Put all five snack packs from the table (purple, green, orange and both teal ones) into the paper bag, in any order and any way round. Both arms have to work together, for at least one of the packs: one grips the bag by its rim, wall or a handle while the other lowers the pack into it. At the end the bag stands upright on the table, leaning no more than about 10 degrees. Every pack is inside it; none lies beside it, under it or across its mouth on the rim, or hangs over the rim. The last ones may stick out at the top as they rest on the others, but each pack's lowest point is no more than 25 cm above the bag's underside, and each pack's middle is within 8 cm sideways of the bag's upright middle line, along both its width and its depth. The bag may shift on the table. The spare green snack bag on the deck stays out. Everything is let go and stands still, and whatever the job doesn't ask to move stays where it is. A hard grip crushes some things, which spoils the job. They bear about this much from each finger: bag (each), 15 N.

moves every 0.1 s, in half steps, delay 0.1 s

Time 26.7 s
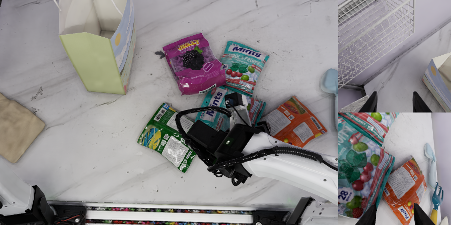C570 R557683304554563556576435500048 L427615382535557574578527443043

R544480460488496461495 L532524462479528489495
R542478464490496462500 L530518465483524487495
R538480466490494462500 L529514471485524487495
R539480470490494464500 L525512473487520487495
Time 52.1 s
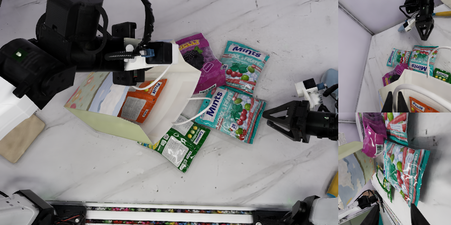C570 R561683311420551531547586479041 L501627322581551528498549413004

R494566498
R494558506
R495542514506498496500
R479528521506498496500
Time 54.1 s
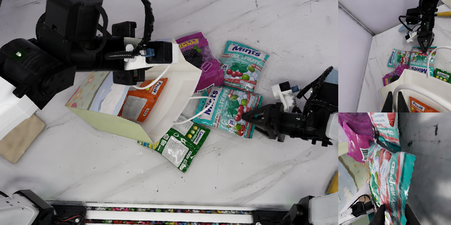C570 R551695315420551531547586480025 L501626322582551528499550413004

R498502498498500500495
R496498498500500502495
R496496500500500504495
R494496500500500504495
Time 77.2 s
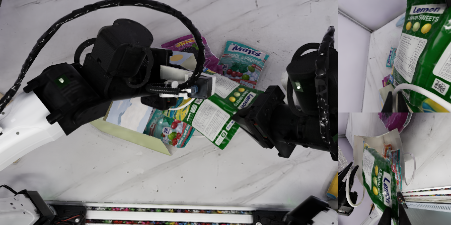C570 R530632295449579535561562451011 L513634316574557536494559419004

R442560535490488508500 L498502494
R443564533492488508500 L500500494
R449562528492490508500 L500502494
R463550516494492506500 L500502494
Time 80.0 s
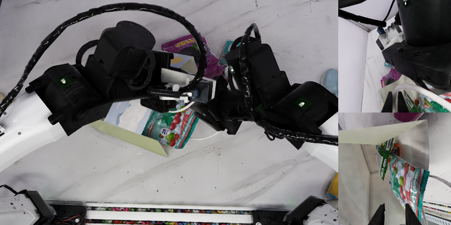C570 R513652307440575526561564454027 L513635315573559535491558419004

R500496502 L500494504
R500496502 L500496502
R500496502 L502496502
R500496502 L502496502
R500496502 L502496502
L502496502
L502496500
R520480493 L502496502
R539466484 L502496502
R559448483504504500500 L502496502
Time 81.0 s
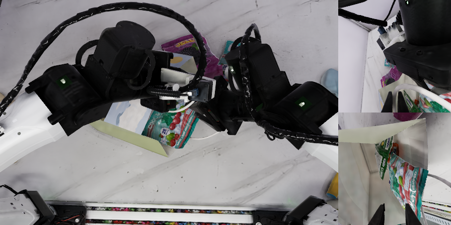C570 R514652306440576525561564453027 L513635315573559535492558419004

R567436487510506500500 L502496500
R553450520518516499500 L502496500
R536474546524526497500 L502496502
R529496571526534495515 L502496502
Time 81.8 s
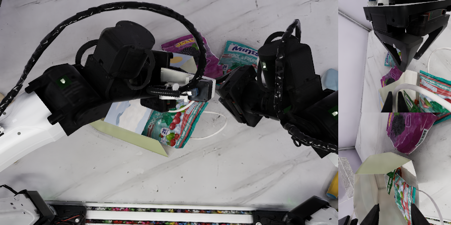C570 R526647315450571549553570452042 L512634315574558535493558419004

R532522587526550501500 L445456533487502477500
R527518573522544501500 L445458531487504477500
R525518563520540503500 L445460527487508477500
R525518555518538503500 L443462525485512477500
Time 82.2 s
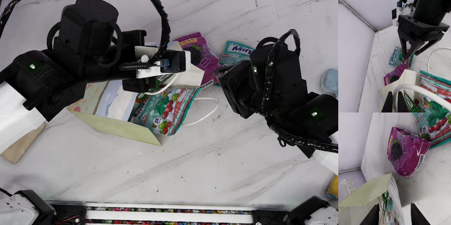C570 R530653325462568563544573448042 L503628322579551534504552415004

R522522547516536503500 L441460527485512475500
R522528539516536501500 L439464527485514473500
R520532533516534501500 L441466527487514473500
R521534531516534503500 L443466527487516471500
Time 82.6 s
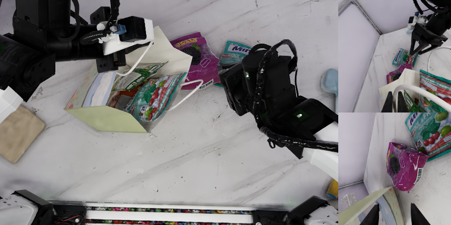C570 R533660329473565570537575445042 L492623330584543532512543411004

R529544529516538503500 L445472531487516469500
R535554524518544503500 L443474531486518467500
R533546520518540503500 L457480522491518470500
R535538514520540503500 L480484509495518478500
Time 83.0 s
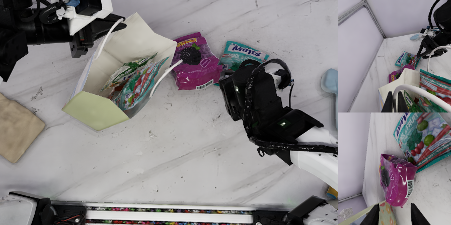C570 R537671331484564575531575442042 L480619337589534530519533408004

R535524512522538505500 L502488498499518486500
R534520508522536505500 L510490494502516490500
R532518506518532503500 L510490494502514492500
R524506509516526503500 L508492494502514492500
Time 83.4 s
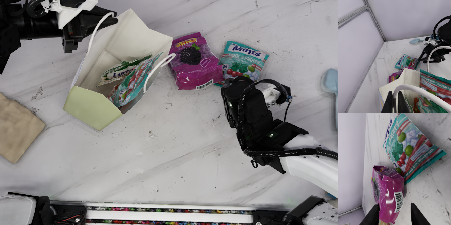C570 R541679330495560579523578442042 L477619338591530528519530406004

R522502507516522503500 L508492494502514492500
R522502505514520503500 L506492496504512494500
R522508499512518501500 L504492496504508496500
R520508499510518502500 L500492496504504498500
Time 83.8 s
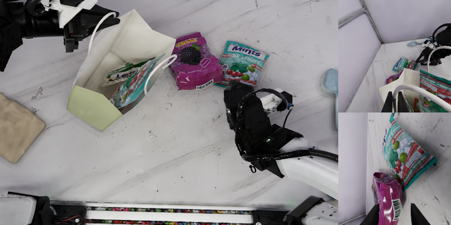C570 R543681330501557582518581444042 L478618338593528523515528405004

R518506499510516502500 L498494498
R520506499510516502500 L498496500
R520508497510516500500 L498496502
R516504499508514500500
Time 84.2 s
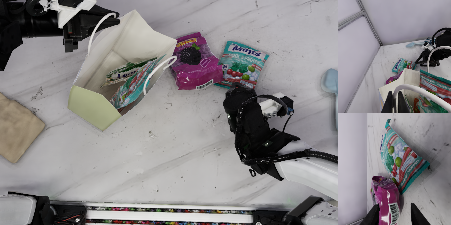C570 R545683329504555583515582445042 L479618337594527522514529405004

R512500501506512500500
R512494501506510502500
R510496502506508500500
R510496502506508500500
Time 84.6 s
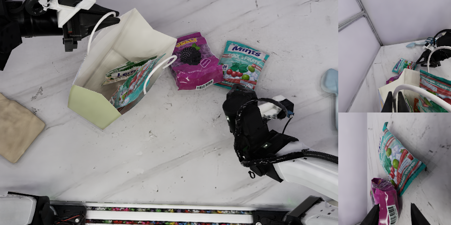C570 R546684329506554584514583445042 L478617337594526522514530406004

R510496502506508500500
R508498500504506500500
R506500500
hold
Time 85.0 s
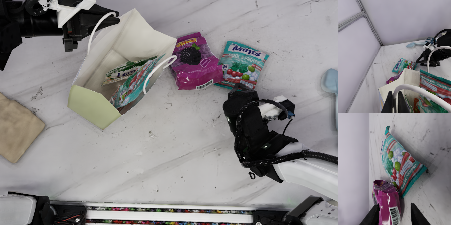C570 R547683329508552585512584447042 L478617337594526522514530406004

hold
hold
hold
R504530508
R509558518
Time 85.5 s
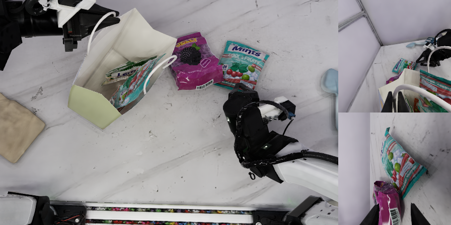C570 R547683329509552585512584447042 L478617337594526522514530406004

R511566522
R505544524
R491514528508496506500
R488498545510494508500
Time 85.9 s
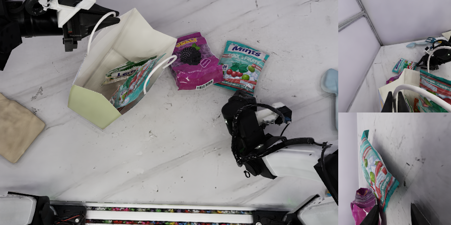C570 R550695330512555583513582444042 L478617337594526522514530406004

R493498556506494504500
R497498566502494502500
R495498568500492500500
R492500546498490500495
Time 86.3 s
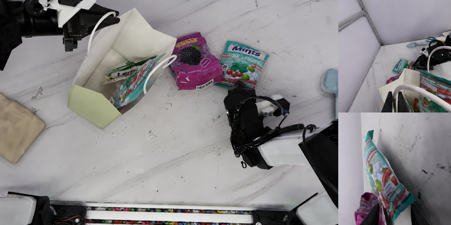C570 R550695338512552585510584447042 L478618337594527523514530406004

R489500529498490500495
R489498515498492500495
R491496514498492500495
R493496514498494500495
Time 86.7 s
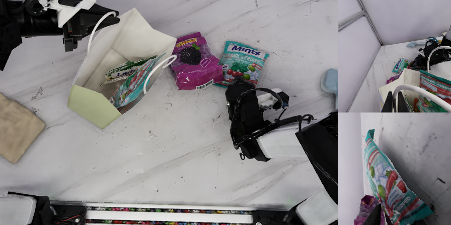C570 R550696341511552585511584447036 L478618338594527523514530406004

R493496514498494500495
R493496514498494500495
R495496514500494500495
R495496512500496500495
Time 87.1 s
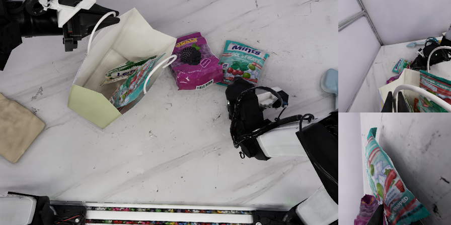C570 R550696342509553585511584447029 L478618338594527523514530406004

R496500506500496498495
R496498504500498500495
R498498504500500500495
R500498504500500500495
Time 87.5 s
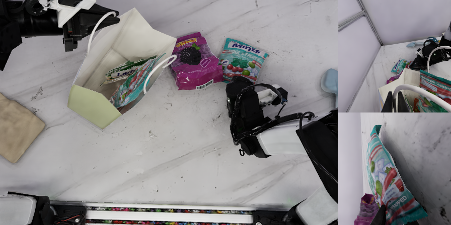C570 R549696343508553584513584446023 L478618338594527523514530406004

R502498504500502500495
R502500502500502500495
R502500502500502500495
R502500502500500500495
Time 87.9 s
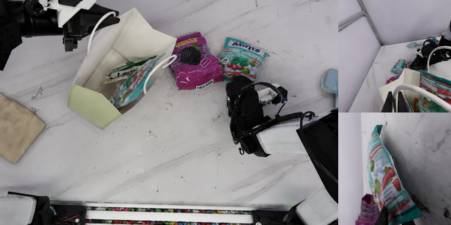C570 R549695343508553584513584447017 L478618338594527523514530406004

R502500502500500500495
R518496495500500500495
R533490488500500500495
R549474480
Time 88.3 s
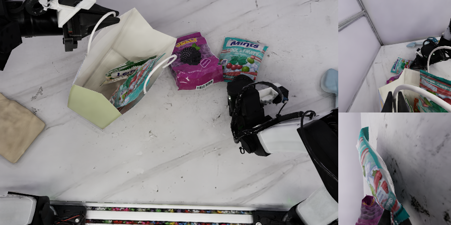C570 R550695344509553584512583446011 L478618338594527523514530406004

R561456471
R549418476
R531388485504496500500
R512376489504494500500
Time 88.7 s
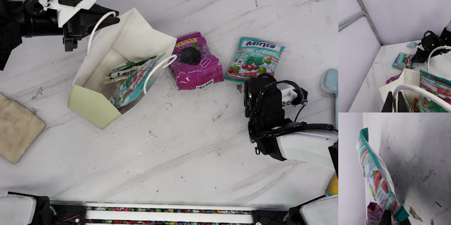C570 R560688341511554584511583445010 L478618338594527523514530406004

R500378494502494500500
R498424494
R500468490494496498500
R502500490494498498500
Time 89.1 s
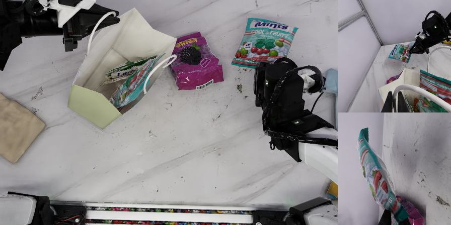C570 R561670341509551586511585448010 L478618338594527523514530406004

R500500494
R498486502
R496480504506498502500
R496480504506498502500
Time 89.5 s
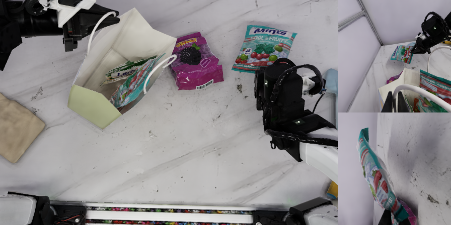C570 R561673339509555583513582444010 L478618338594527523514530406004

R498480504506500502500
R498482504506500502500
R498484504
R498488504
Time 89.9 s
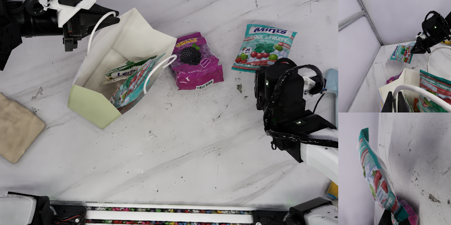C570 R561672339508554584513583445010 L478618338594527523514530406004

R498492504
R500494504
R500496502
R500496502
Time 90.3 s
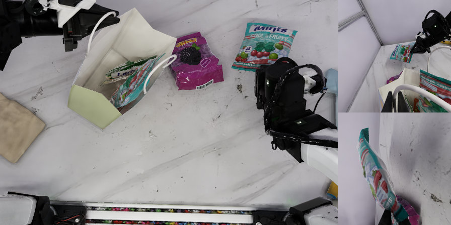C570 R561671339508554584512583446010 L478617337594527523514530406004

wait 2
R486472503498490498500 L504502496502500502500
R474448503494482496500 L508502494
R464426496492474494500 L519504487504500508500
R461428482486468491500 L531508481507500512500
R462448468479466489500 L541514476507500514500
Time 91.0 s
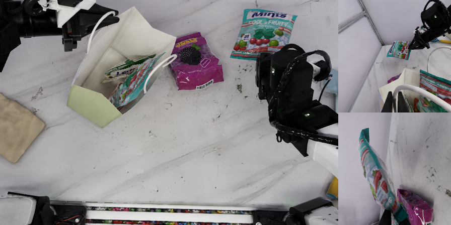C570 R558658342503550586516585450010 L479616337593527524515532406004

R464464454473464485500 L549520470509500518500
R465472444471464485500 L549528470509498522500
R467468437471464487500 L551538470511496526500
R474488449475472489500 L533538482507496522500
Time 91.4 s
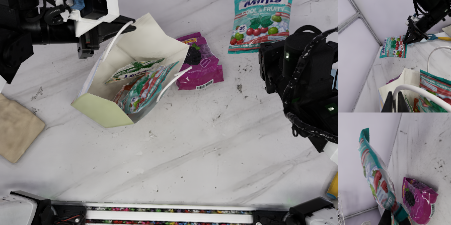C570 R553644339493554584527582450010 L487616331592532524510538408004

R477488443476472491500 L533544484509494524500
R479490435475470489500 L539548484511492526500
R476474425476466491500 L547550478515492527500
R481480441482472493500 L537540482513496521500
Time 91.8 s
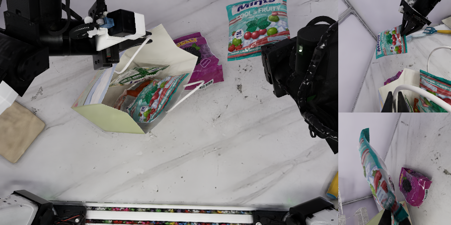C570 R551637332485559579536578449010 L495620326588540525507542409004

R481482435482472493500 L531536489515494521500
R483492427478470491500 L534538492517492523500
R482484417476466491500 L539544488521490527500
R485490433480472495500 L532540491517494523500
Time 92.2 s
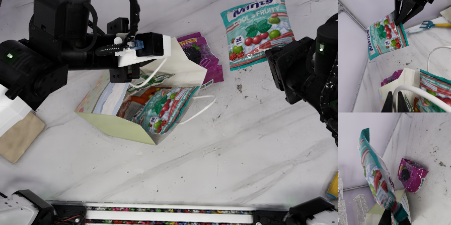C570 R550628324477562575544575451010 L502623321585546526502546411004

R484494425478470495500 L526540497517494521500
R484504417472466493500 L524542501515492521500
R484504413470466493500 L526546501515492521500
R478506405468460494500 L522544501513494519500
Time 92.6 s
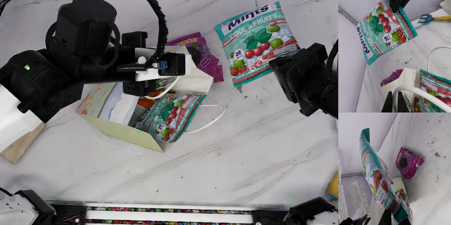C570 R548622315469566569552572454010 L507626317581550529499551414004

R473518397462456494500 L514540509511494518500
R467528399456452496500 L507536518509494514500
R459534404452450498500 L505536518509494512500
R452538416448448500500 L505534520507494512500
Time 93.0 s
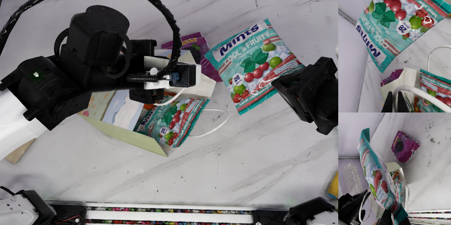C570 R546618303459572556561567458010 L509627315580552530498553415004

R448538422448448504500 L505534518507496512500
R441544447446450507500 L505534518507496512500
R438546463446452509500 L505534518507496512500
R435550489452458510500 L505534516504496510500
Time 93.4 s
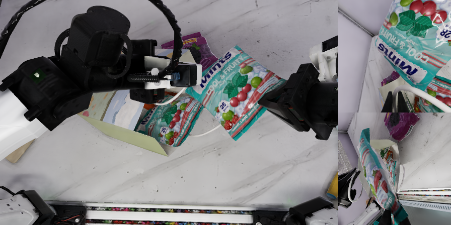C570 R539622297450580531570559460010 L509627316579552532498554416004

R438548505461464512500 L501530512504498510500
R437548515467470514500 L496526508502500510500
R435546523471472515500 L494522504500500508500
R433546529475474517500 L494518500498500506500
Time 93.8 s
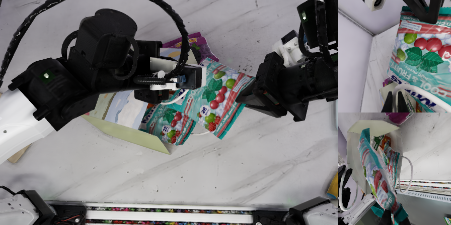C570 R532629302445583511575554462010 L510629317578553533497557418004

R433548531477478519500 L494514498496498504500
R433552531479480517500 L498504492
R433554529481482517500 L505492486494504496500
R447546519483486515500 L507488484494506494500
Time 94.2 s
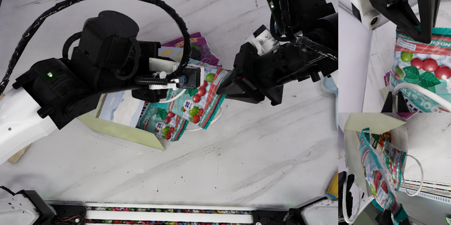C570 R524636309441581500575556465010 L508633319574556537497558419004

R458540508483488513500 L507488486494506494500
R466538502482490511500 L507488486494504494500
R466542502480492509500 L506486490496504494500
R470544499480492507500 L506486492496502494500
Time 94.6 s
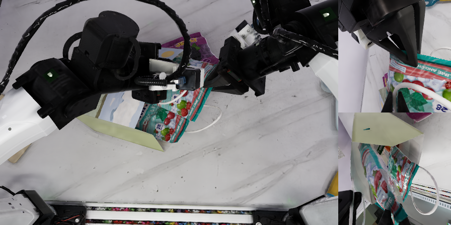C570 R519639313437578498574559468010 L508633318575557535496557418004

R476540493480494505500 L504486494498502494500
R479538489480494505500 L504486496
R481538489480494505500 L502488498
R481540489478494505500 L502488500
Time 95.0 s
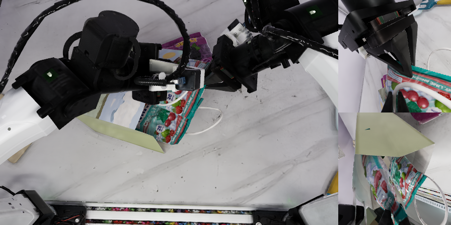C570 R516641316436577497574560469010 L509633317576556533495556417004

R479542489478494505500 L500492502
R481540487478494503500 L500494502
R485536485478496503500 L498494502
R489532480478496503500 L498496502
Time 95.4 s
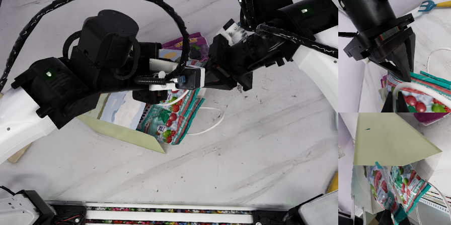C570 R515643317435576496573561470010 L509632317576556533496555417004

R491528478478496503518 L498494502
R491528478478496503518 L498496502
R493528476478496501511 L498496502
R497528476478498499500 L500496502
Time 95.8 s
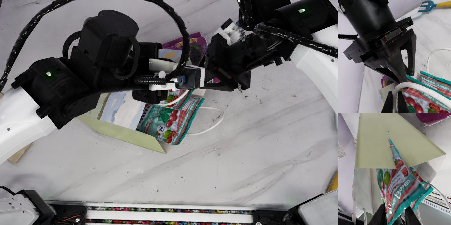C570 R514644317434575495573562470027 L509632317576556533496555417004

R499522480484498499500 L498496502
R501512482488500497500 L500496502
R501506486492500496500 L500496502
R502502492 L500496502
